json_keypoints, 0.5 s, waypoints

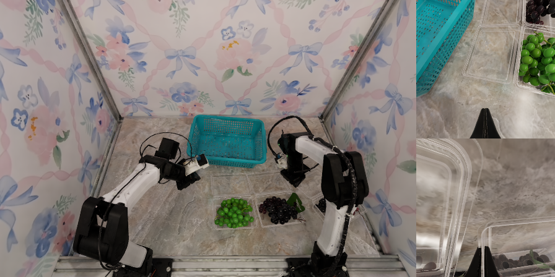R 316 -303 34, -24 -26 -94, 46 -88 13, 2. L 295 122 125, 18 -65 -74, -96 -28 0, 0. Camera -122 78 888, 63 0 -78, 0 -100 0
{"right": {"points": [344.5, -272.2, 146.3, 310.7, -293.3, 32.6, 320.9, -313.1, 35.4]}, "left": {"points": [273.3, 199.1, 213.7, 285.9, 118.7, 124.9, 305.1, 124.3, 124.8]}}

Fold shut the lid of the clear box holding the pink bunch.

{"right": {"points": [341.2, -272.3, 135.2, 302.7, -295.2, 23.4, 311.8, -312.9, 25.7]}, "left": {"points": [261.5, 215.6, 94.4, 271.8, 110.2, 37.1, 291.4, 114.1, 36.8]}}
